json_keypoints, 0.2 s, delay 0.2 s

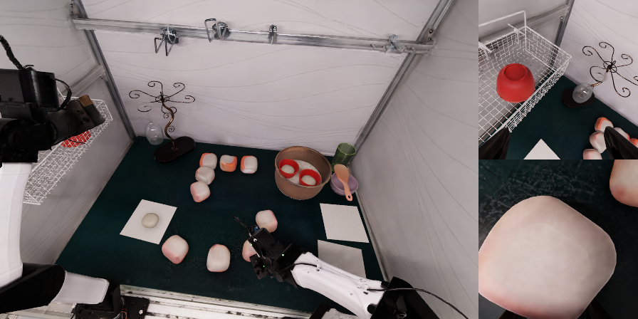R 183 -135 25, 34 18 -93, 50 -86 2, 49. L 317 382 468, 80 39 -46, 54 -80 25, 90. Camera -91 -58 804, 69 4 -72, 10 -99 4
{"right": {"points": [142.7, -156.3, 135.8, 165.6, -105.2, 24.1, 200.5, -164.9, 25.4]}, "left": {"points": [221.0, 334.7, 523.4, 346.1, 337.4, 481.7, 287.0, 425.6, 454.4]}}

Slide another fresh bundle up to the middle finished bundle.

{"right": {"points": [191.2, -116.8, 142.5, 222.7, -61.4, 35.1, 255.0, -122.7, 35.2]}, "left": {"points": [195.1, 300.6, 502.3, 312.4, 281.8, 444.7, 269.2, 381.5, 428.9]}}
